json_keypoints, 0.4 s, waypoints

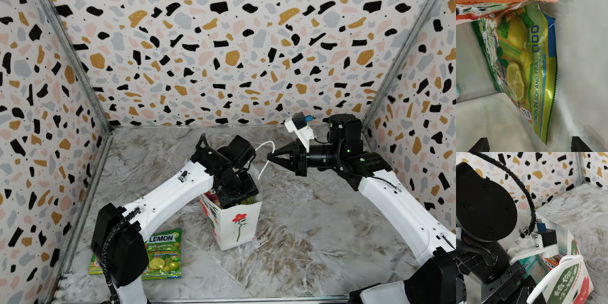R 324 -67 325, 20 95 -25, 87 -29 -39, 5. L 280 3 181, 12 -37 -92, 29 -87 39, 61. Camera -115 58 883, 63 -1 -77, -2 -100 0
{"right": {"points": [299.7, -180.1, 355.8, 313.3, -63.1, 330.1, 334.8, -70.3, 320.5]}, "left": {"points": [265.0, 47.7, 291.4, 291.5, -32.0, 196.6, 267.7, 38.7, 165.1]}}

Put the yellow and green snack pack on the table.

{"right": {"points": [300.3, -180.8, 355.7, 315.8, -64.3, 329.2, 334.5, -70.7, 320.8]}, "left": {"points": [265.3, 41.0, 247.6, 293.6, -38.3, 152.8, 269.3, 32.9, 121.1]}}
